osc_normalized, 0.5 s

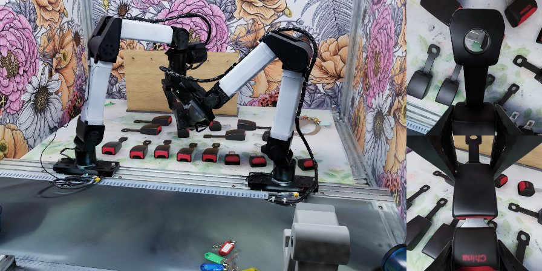R 171 18 120, 74 42 -52, 49 -87 -1, 51. L 255 65 153, 10 5 -99, 50 -86 0, 47. Camera -1079 -254 595, 91 16 -38, 17 -99 0

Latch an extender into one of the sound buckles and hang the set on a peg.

[-0.033, -0.043, -0.121, -0.126, 0.060, 0.056, -0.48, 0.095, 0.037, 0.038, 0.020, -0.120, 0.021, 0.95]
